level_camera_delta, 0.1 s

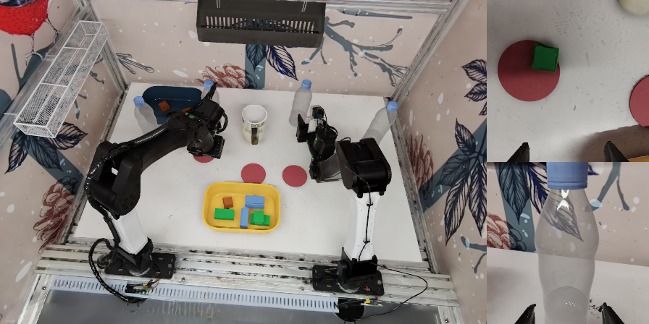R 237 833 712, -14 6 99, 99 0 14, 48. L -101 831 561, 11 94 32, 97 -4 -23, 54. Camera 946, 1 85 53, 100 -1 0

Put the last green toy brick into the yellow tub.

R500500500500500500501 L500511543507511499502
